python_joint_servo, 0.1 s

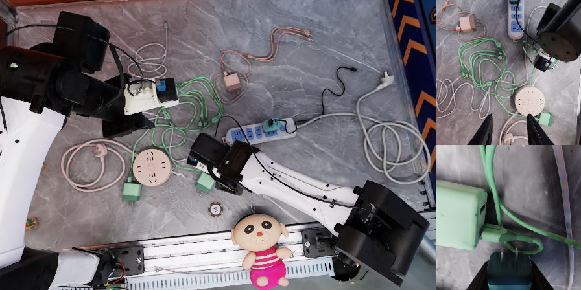R joints 53 108 68 -50 -1 -14, 194 -41 21, 0 0 -100, 92 -38 0, 39. L joints -19 102 105 -85 23 65, 310 129 230, 1 -41 -91, -100 -8 2, 38. Camera 139 5 768, 18 -2 -98, -9 -100 0
right.servo_j([0.928, 1.892, 1.186, -0.873, -0.012, -0.248])
right.gripper.move(0.039)
left.servo_j([-0.330, 1.784, 1.841, -1.481, 0.400, 1.138])
left.gripper.move(0.038)

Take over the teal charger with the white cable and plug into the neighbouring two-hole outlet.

right.servo_j([0.928, 1.891, 1.198, -0.889, -0.010, -0.247])
right.gripper.move(0.000)
